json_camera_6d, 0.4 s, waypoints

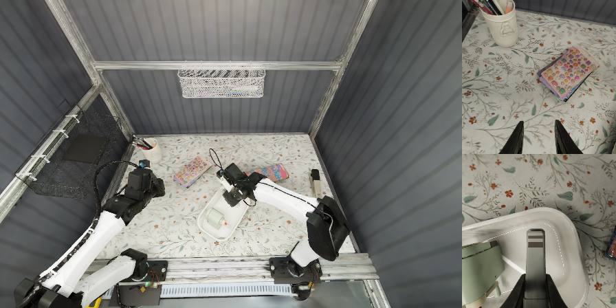R 0 185 833, -28 35 90, 73 -53 43, 21. L -309 121 798, -3 -17 98, 99 -16 0, 29. Camera 876, 0 -64 -77
{"right": {"position": [0.000, 0.185, 0.833], "rotation": [-0.625, -0.773, 0.106, 0.730, -0.532, 0.429], "gripper": 0.021}, "left": {"position": [-0.309, 0.121, 0.798], "rotation": [-0.158, -0.972, -0.174, 0.987, -0.161, 0.002], "gripper": 0.029}}

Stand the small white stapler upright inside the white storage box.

{"right": {"position": [0.003, 0.212, 0.858], "rotation": [-0.625, -0.772, 0.121, 0.735, -0.529, 0.425], "gripper": 0.006}, "left": {"position": [-0.309, 0.121, 0.798], "rotation": [-0.157, -0.973, -0.172, 0.987, -0.160, 0.003], "gripper": 0.030}}
